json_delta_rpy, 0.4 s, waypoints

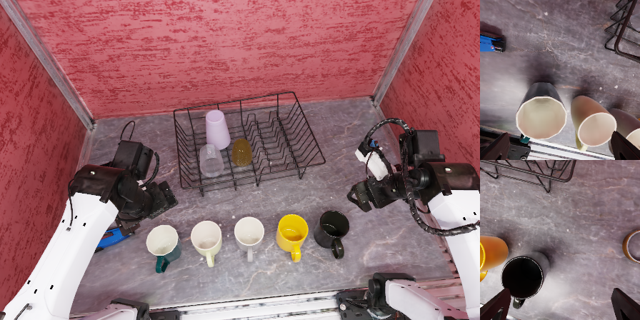R 236 -295 209, 42 17 -89, 36 -93 -1, 94. L 229 238 201, 20 -7 -98, 42 -90 15, 94. Camera -82 43 854, 56 -4 -83, -9 -100 -2

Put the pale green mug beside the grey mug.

{"right": {"position": {"x": 0.1, "y": 0.1, "z": 0.1}, "rotation": {"roll": 0.0, "pitch": 0.1, "yaw": 0.0}}, "left": {"position": {"x": 4.8, "y": -6.0, "z": -2.4}, "rotation": {"roll": -2.0, "pitch": -1.4, "yaw": -1.3}}}
